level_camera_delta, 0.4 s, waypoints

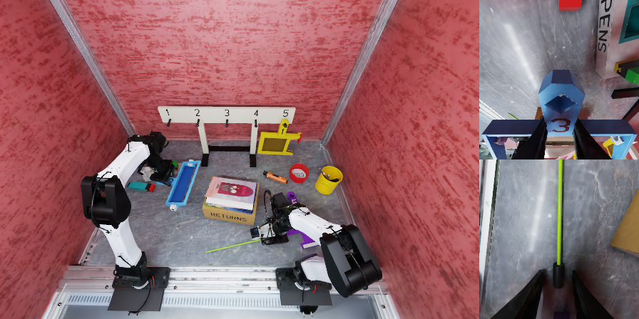R 126 866 274, -33 94 -7, -21 0 98, 39. L -308 748 486, 17 99 -2, 16 -1 99, 34. Camera 881, 0 77 63, 100 0 0

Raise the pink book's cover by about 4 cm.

R496416542536528477501 L499500500500500500466
